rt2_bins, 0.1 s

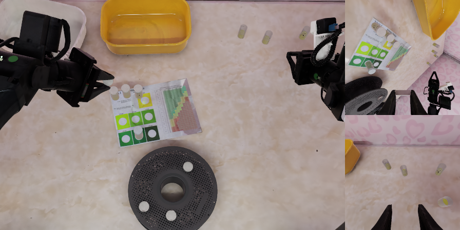R 493 -333 117, 78 26 -57, 21 -96 -16, 38. L 387 119 181, 29 -60 -75, 69 -41 59, 21. Camera 20 -6 877, 38 -2 -92, -1 -100 2

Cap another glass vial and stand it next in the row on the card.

0 129 118 124 125 123 126 152 127 127 128 126 141 133 255
